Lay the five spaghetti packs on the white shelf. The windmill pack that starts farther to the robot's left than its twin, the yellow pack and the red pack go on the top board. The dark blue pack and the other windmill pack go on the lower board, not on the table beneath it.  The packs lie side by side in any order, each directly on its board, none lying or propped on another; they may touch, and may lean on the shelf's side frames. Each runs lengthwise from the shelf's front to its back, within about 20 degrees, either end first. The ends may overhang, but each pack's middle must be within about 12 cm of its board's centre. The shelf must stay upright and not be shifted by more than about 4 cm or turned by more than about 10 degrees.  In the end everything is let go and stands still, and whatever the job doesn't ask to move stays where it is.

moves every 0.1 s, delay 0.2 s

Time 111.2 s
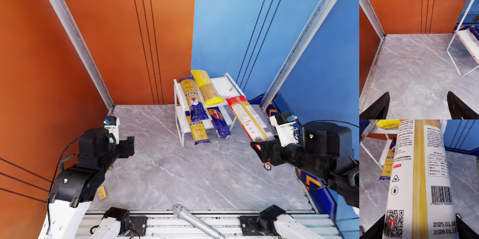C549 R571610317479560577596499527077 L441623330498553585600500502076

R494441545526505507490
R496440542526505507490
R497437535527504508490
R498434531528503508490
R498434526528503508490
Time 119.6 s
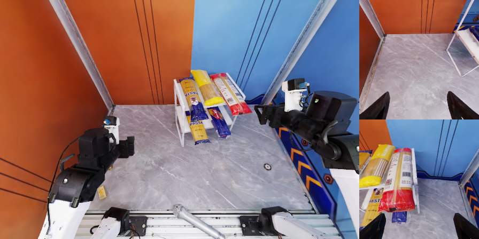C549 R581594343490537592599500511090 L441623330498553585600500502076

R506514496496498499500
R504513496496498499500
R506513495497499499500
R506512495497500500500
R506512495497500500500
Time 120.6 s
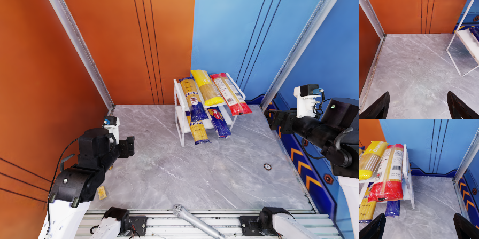C549 R588596339493539592600499508090 L441623330498553585600500502076

R499510501497498500500
R499510501
R499510501
R499509501
R500506501
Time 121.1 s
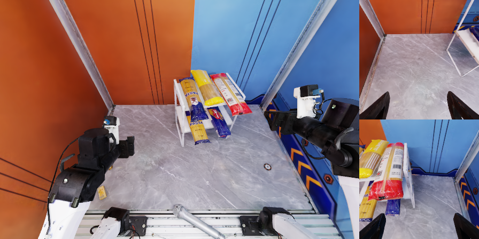C549 R588596339492540591600500509090 L441623330498553585600500502076

R500503500
hold
hold
hold
hold
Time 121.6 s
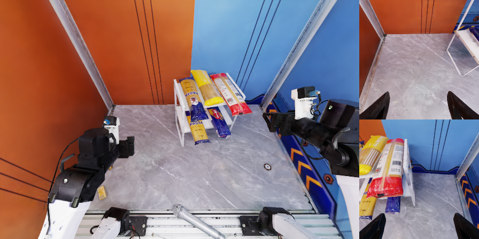C549 R588599339491542590600500510090 L441623330498553585600500502076

hold
hold
hold
hold
hold
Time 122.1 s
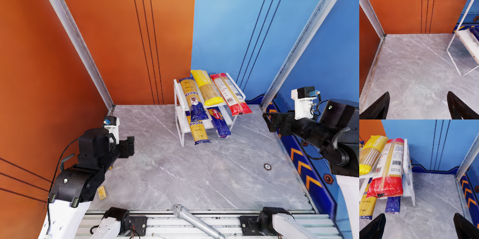C549 R588599339491542590600500510090 L441623330498553585600500502076

hold
hold
hold
hold
hold
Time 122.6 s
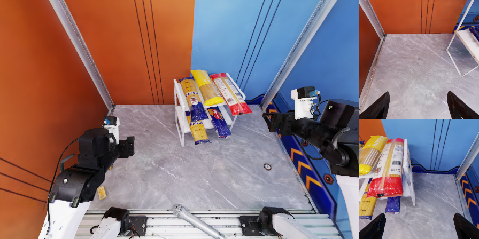C549 R588599339491542590600500510090 L441623330498553585600500502076

hold
hold
hold
hold
hold
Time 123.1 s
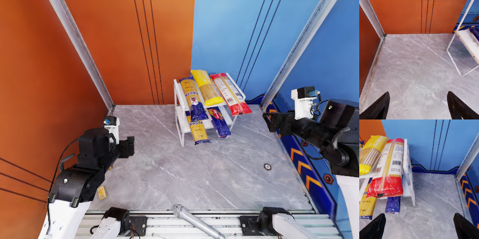C549 R588599339491542590600500510090 L441623330498553585600500502076

done
